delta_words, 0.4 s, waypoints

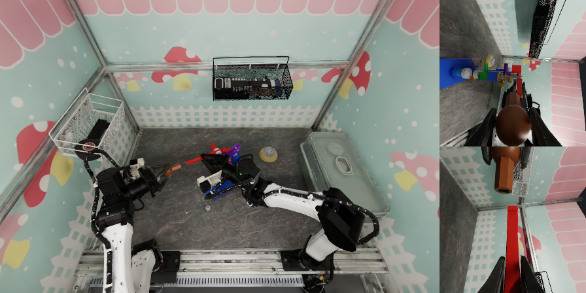R -59 590 419, -85 -5 53, 9 -100 4, 17. L -188 585 359, 70 17 69, 11 -99 13, 37. Camera 883, 0 78 63, 100 0 0

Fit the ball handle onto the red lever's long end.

R tipaway 0 close 11 L right 12 up 9 near 3 tipaway 4 cw 2 tipright 1 close 13
